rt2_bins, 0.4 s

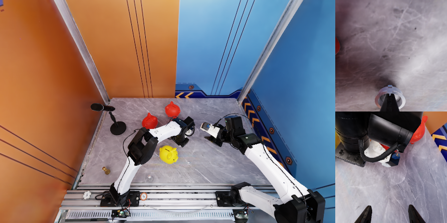R 287 -174 198, 55 46 -70, 82 -45 35, 47. L 316 -29 24, 9 -8 -99, -72 -69 -1, 1. Camera -120 51 868, 65 0 -76, 0 -100 0

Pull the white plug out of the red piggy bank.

0 128 128 128 128 128 128 126 128 129 127 128 128 128 255
